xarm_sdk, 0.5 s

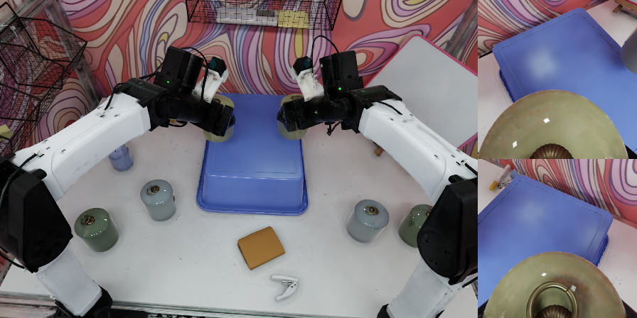R 456 -109 232, 64 38 -66, 51 -86 -1, 80. L 422 84 244, 63 -38 -68, -52 -86 0, 80. Camera -123 -3 736, 64 4 -77, 6 -100 0
right.set_servo_cartesian([455.6, -108.9, 232.4, -179.5, -48.4, 30.2])
right.set_gripper_position(726)
left.set_servo_cartesian([421.6, 83.8, 243.7, 179.8, -47.3, -30.9])
left.set_gripper_position(727)

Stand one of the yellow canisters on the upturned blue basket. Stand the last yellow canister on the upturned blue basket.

right.set_servo_cartesian([545.5, -84.1, 269.4, -180.2, -54.3, 32.3])
right.set_gripper_position(600)
left.set_servo_cartesian([516.7, 62.7, 268.4, 179.9, -53.6, -26.8])
left.set_gripper_position(601)
